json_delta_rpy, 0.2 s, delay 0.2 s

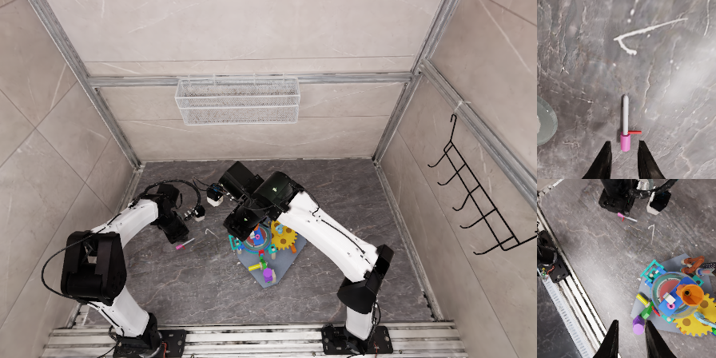R 227 41 291, 15 44 -88, 85 -52 -12, 24. L 324 263 57, 7 -9 -99, -81 -59 0, 22. Camera -104 -50 896, 64 0 -77, -2 -100 -1

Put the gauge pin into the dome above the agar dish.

{"left": {"position": {"x": 0.1, "y": -1.6, "z": -10.6}, "grip": 0.24}}
